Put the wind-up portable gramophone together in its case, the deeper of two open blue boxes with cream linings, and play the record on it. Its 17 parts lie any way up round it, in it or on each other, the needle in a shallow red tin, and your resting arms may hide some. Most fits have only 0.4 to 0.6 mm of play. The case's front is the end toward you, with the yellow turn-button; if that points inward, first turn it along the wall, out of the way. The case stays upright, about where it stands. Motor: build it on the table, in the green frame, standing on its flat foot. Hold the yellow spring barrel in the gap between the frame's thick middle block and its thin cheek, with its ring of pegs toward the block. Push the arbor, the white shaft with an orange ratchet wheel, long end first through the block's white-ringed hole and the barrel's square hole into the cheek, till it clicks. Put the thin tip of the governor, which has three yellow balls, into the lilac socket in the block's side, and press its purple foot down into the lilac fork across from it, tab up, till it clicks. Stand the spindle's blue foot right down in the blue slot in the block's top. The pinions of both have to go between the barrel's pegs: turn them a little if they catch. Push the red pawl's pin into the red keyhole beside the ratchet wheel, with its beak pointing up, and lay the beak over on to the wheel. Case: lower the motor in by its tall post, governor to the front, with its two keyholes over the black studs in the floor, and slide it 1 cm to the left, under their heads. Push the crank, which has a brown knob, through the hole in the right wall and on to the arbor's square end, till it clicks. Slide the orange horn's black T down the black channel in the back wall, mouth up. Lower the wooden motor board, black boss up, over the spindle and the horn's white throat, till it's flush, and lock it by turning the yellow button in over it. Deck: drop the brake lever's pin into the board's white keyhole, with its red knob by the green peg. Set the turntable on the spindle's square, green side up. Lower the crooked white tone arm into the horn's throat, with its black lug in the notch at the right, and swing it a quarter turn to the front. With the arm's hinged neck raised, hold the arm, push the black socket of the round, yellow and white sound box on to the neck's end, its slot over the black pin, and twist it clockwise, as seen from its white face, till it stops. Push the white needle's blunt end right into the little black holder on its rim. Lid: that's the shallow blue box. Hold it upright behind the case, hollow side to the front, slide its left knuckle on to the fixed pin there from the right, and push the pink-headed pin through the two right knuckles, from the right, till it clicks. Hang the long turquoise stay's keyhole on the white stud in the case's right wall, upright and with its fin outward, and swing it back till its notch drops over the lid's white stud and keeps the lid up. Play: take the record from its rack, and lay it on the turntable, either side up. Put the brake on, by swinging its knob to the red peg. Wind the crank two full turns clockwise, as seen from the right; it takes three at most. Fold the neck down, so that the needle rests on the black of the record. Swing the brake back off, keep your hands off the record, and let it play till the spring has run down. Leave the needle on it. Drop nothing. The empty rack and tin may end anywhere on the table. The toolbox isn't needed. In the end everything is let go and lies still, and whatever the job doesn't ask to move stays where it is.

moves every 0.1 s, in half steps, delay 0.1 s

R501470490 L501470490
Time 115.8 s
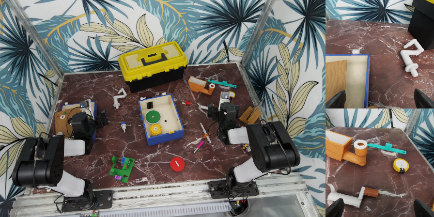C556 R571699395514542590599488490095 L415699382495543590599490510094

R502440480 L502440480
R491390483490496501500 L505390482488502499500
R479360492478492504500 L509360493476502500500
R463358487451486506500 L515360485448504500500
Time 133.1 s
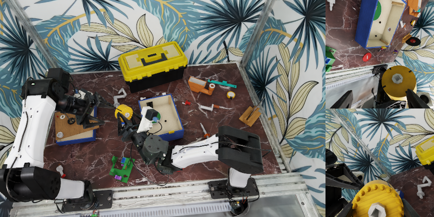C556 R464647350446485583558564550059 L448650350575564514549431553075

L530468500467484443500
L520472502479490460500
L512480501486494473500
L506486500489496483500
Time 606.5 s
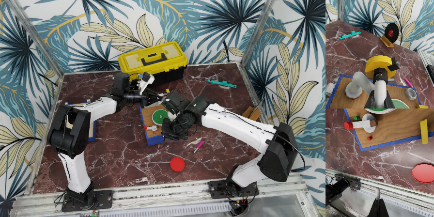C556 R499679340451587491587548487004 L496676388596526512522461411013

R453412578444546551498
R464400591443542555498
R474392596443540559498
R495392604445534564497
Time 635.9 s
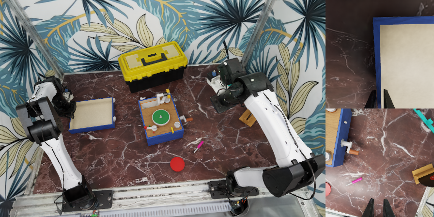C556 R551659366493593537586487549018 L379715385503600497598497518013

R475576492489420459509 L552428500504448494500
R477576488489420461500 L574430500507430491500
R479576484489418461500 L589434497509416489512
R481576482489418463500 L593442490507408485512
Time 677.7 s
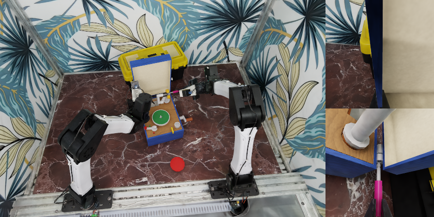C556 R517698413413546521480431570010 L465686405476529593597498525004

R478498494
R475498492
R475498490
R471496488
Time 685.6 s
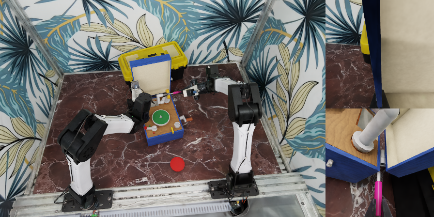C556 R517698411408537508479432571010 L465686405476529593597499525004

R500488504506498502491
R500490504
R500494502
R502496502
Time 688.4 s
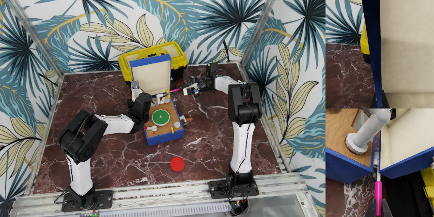C556 R517695413407536508479429568010 L465686405476529593597499525004

R490504495
R491504493
R491504493
R493506493
R493506493
R493506491
R493508491496498500491
R493508491
R493510489
R493510489
R493510487
R493512487
R493512487
R493512487
R493512487494498500491
R493512487494498500491
R493512487494498500491
R493512487494498500491
R493512487
R493512487
R493512487494498500491
R497512488494500500491
R501514488494500500491
R505514486492502499491
R507514487492502499491
R507514487492502499491
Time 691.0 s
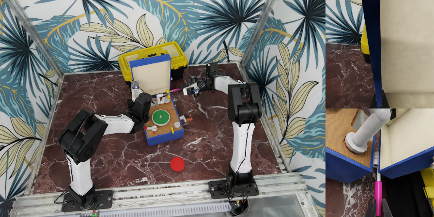C556 R517695413407536508479429567010 L465686404476529593597499526004

R507514487492502499491
R507514487492502499491
R507514487492502499491
R507512487492502499491
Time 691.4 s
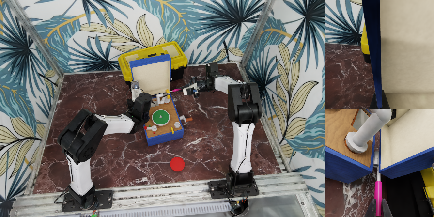C556 R517695413407536509479429567010 L465686404476529593597499526004

R507512487492502499491
R505510488492502499491
R505508488492502499491
R507506491492502499491
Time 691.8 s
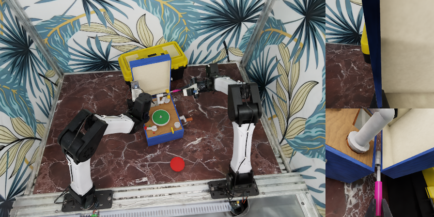C556 R517696412407536508479429567010 L465686404476529593597499526004

R505504492494502500491
R505502492
R504502494
R504498496
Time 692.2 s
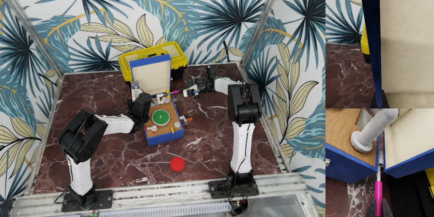C556 R517698412407536508479430569010 L465686404476529593597499526004

R502492500
R502492500
R504490504
R507490507
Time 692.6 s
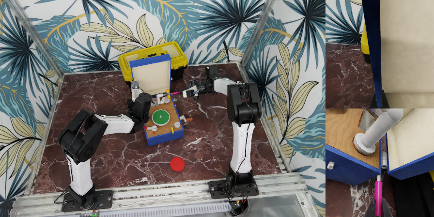C556 R516698411407536507479432570010 L465686404476529593597499526004

R507490507
R505490506
R506490504
R506490504
R506490504
R506490504
R504492502
R502492502
R500492502
R500492502
R500494502
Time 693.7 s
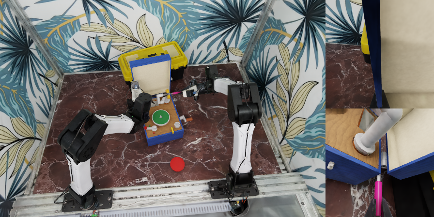C556 R517698411407537507478432570010 L465686404476529593597499526004

R500494502
R506496502
R512498505504502500491
R517496507
R519498508506504499491
R519500510
R517506509
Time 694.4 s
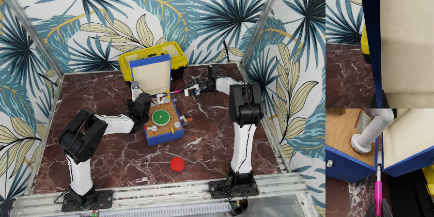C556 R519695411407536509480431569010 L465686404476529593597499526004

R507514507
R501512508
R493512507
R490512505
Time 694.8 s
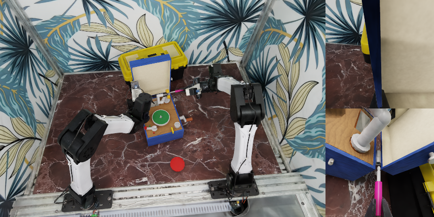C556 R520695411407536510481431569010 L465686404476529593597499526004

R491512507
R493512507
R495516508
R495518508
R495518508
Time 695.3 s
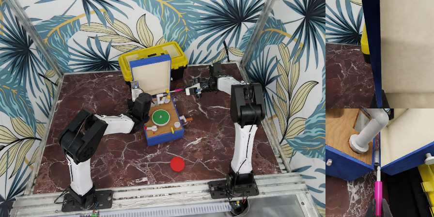C556 R520694411407535510481430569010 L465686404476529593597499526004

R494518505
R495518508
R495518508
R498518506
R499518508
R499516508
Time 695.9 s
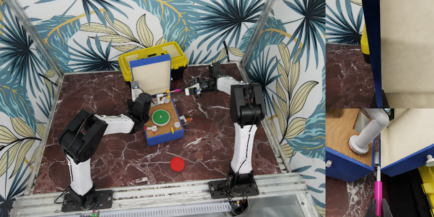C556 R519694411407536510480430569010 L465686404476529593597499526004

R500516506
R501516508
R501516506
R501514506
R501516506
R501514506
R501514506
R501514506
R501514506
R508512505
R516510503
R522512506
R525514508
R527516508
R531516511
R535514511
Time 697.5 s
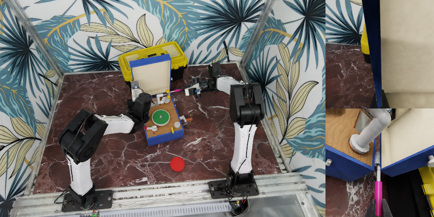C556 R519694412407536509479429567010 L465686404476529593597499526004

R539512511
R532506501494500501491
R521504492492498503491
R513504485490498503491
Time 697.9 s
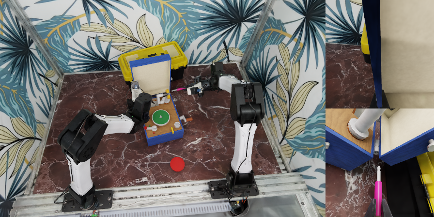C556 R523696415408538513479428566010 L465686404476529593597499526004

R511504485490498505491
R511502485490498505491
R511502485490498505491
R509502485490498505491
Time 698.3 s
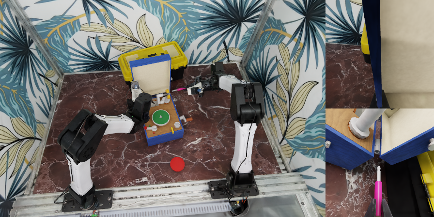C556 R523696415408538513479428566010 L465686404476529593597499526004

R507500487492498505491
R501498490494496505491
R499496494
R496496498
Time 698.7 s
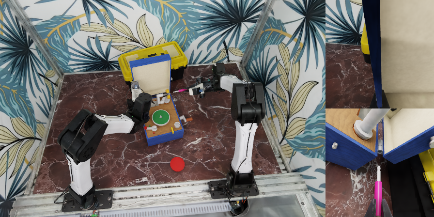C556 R525697414408538510479430569010 L465686404476529593597499526004

R498496500
R500496502
hold
hold
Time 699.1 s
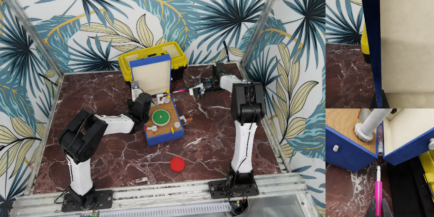C556 R524696413407536509480431569010 L465686404476529593597499526004

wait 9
R492502497
R486500495
R481502492
R479502492
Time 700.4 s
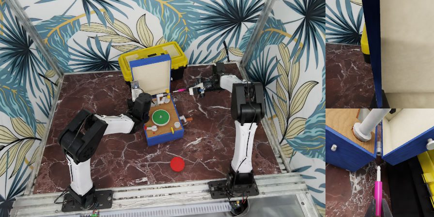C556 R524696414407536510480430568010 L465686404476529593597499526004

R473502488
R471498490
R475494490
R476490494
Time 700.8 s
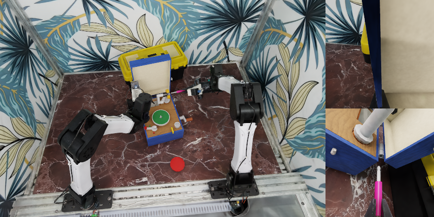C556 R522697413407536509480431570010 L465686404476529593597499526004

R478490494
R478488494
R482486495504502496491
R488484495504502496491
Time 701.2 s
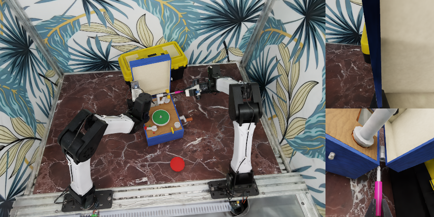C556 R520698412407535508480432570010 L465686404476529593597499526004

R492482497504504496491
R492482495504502496491
R492482495506502497491
R492480497506502497491
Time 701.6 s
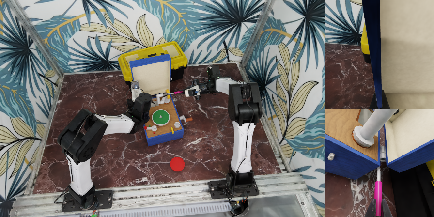C556 R519699412407536509480432571010 L465686404476529593597499526004

R494480498506502497491
R496482500
R500492502
R500502500
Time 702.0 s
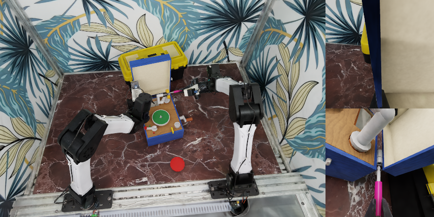C556 R518696412408537510480430569010 L465686404476529593597499526004

R500506498
R500506498
hold
hold
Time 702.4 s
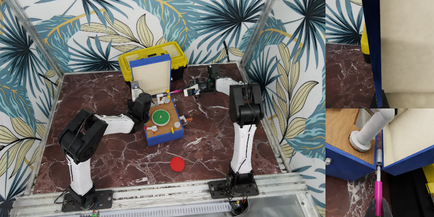C556 R518696412408537511480430569010 L465686404476529593597499526004

hold
R496502498
R492502497
R488502497
R486500497
R486498497
R484498497
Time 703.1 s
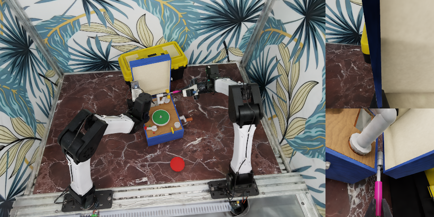C556 R517696411408537510480430569010 L465686404476529593597499526004

R480498494
R474498494
R471498492
R467498491
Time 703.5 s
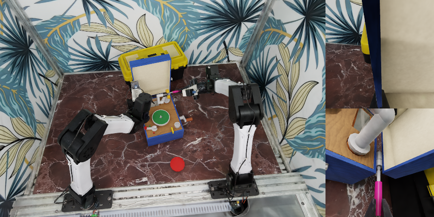C556 R517696411408537512481431570010 L465686404476529593597499526004

R461498489
R457498488
R500500500500500500491
hold
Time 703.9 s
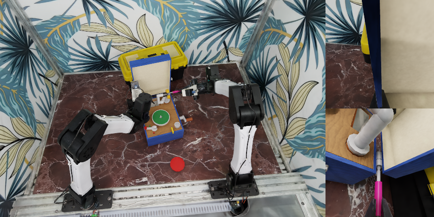C556 R517696411408537513482432571010 L465686404476529593597499526004

hold
R496500500
R496498498
R496498498
R496496496
R494496496
R494496496
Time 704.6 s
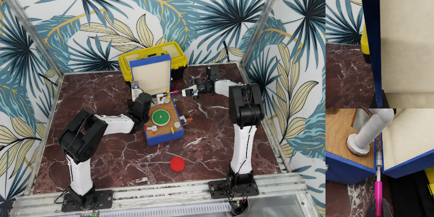C556 R517696411408537513482432571010 L465686404476529593597499526004

R494494496
R492496495
R490494495
R487496493
R485496493500496500491
R481496492
R476496494
R478496494
R478496494
R484498495
R496500498
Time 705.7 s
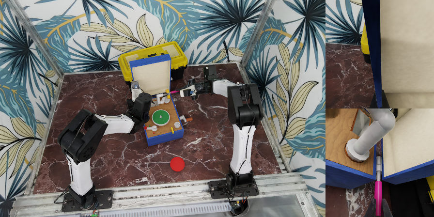C556 R514696410408538512481431569010 L465686404476529593597499526004

hold
hold
R496500498500498502491
R492500499500496502491
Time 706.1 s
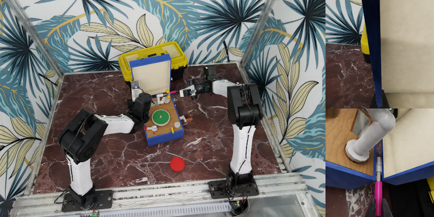C556 R514696410408538512481431570010 L465686404476529593597499526004

R490500497
R486500497
R482500497
R480500494
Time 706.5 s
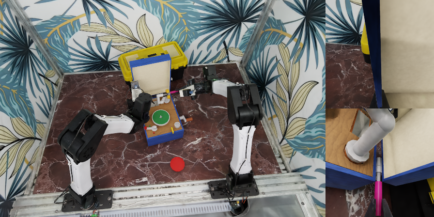C556 R513696410408538511480431570010 L465686404476529593597499526004

R475500492502494504491
R467500489502494502491
R461498487504492502491
R457498484504490502491
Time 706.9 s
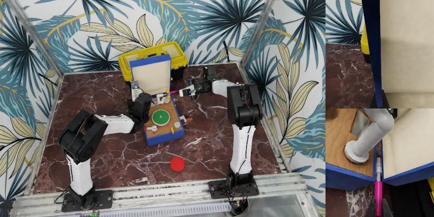C556 R513696410408538511481432571010 L465686404476529593597499526004

R455498482506490502491
R450496480506488504491
R446496475506486504491
R442494473506484504491
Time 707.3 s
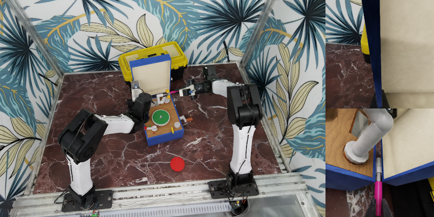C556 R513696410408538511481433572010 L465686404476529593597499526004

R442494473506484504491
R442494473506484504491
R444494473505484506491
R444494473505484506491
R444494473505484506491
R444494473505484506491
R444494473506484504491
R444494473506484504491
R444494473505484506491
R444494473505484506491
R444494473505484506491
R459494481506488504491 L500500500500500498497
R473494486508490505491 L498502500500500494498
R477496486508490505491
R485496491508492503491 L498502498503500492498
R493496493506492502491 L500502498503500490497
R496496496506494502491 L498504496503500490497
R496496496506494502491 L498502496503500490498
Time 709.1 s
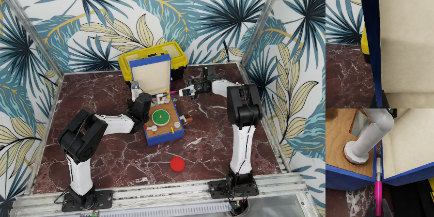C556 R513696410408538511481432571010 L465686405476529593597499526004

R496496496504494502491 L498502496503500490497
R498496496504494502491 L498502496503500490498
R497496494504494504491 L500502498503500490498
R495496494504496504491 L500502498501500492498
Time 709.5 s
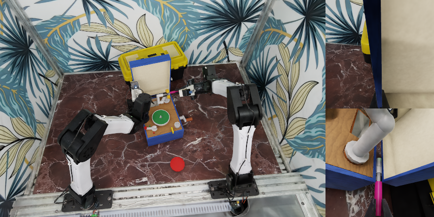C556 R513696410408538511480432571010 L465686404476528593597498525004

R493496493504496504491 L500500498500500496497
R493496493504496504491
R491498493 L502500498500500500497
R491498493
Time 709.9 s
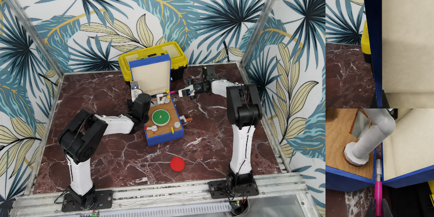C556 R512696410408538511480431570010 L464686404476528593597497525004

R489498491
R491498493
R491498491
R489498491
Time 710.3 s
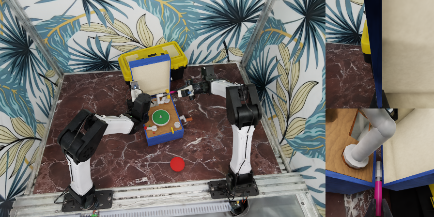C556 R511696410408537511480431570010 L464686404476528593597497525004

R489498491
R491498491
R491496491
R491496491
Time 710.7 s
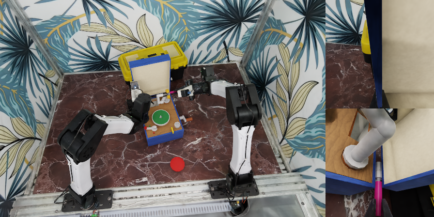C556 R511696410408537511481431570010 L464686404476528593597497525004

R493496493
R497496494
R500496494
R502496496
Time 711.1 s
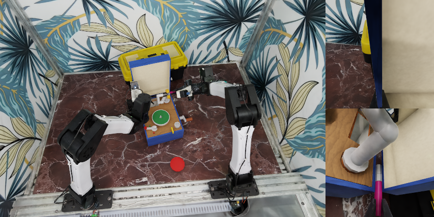C556 R510696409408537511480430568010 L464686404476528593597497525004

R502498494
R502498496
R502498496
R502498496
R502498496
R500496496
R500496496
R498498498498498502514 L500502502496500500497
R496498498498498502509 L500502502492500499497
R496500498500500502506 L498504504486500497497
R499504510 L498506504482500497497
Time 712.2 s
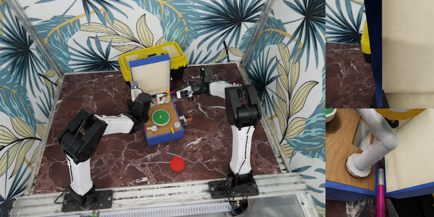C556 R509695407407535508480432570019 L464687405476530592597498526004

R519500516506506497500 L500506504480500494497
R534490521508506495500 L500508502480500494497
R558490531499516490500 L502506502484502495497
R579492543491526485500 L502506500486502495497
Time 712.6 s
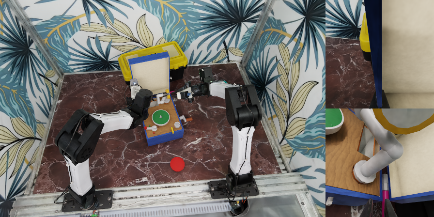C556 R509695404406535505479434572018 L464687405477538589597498526004

R585508567476542480500 L502504500490502497497
R579522583464554473500 L502504498494500500497
R573536588454566470500
R575546591448572470500
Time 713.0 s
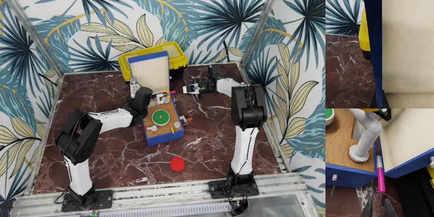C556 R519693409410541513488447584018 L464687406477542588597497526004

R587552592446580471500
R596552596446584471500
R603554593448588474526
R607558589448590476526
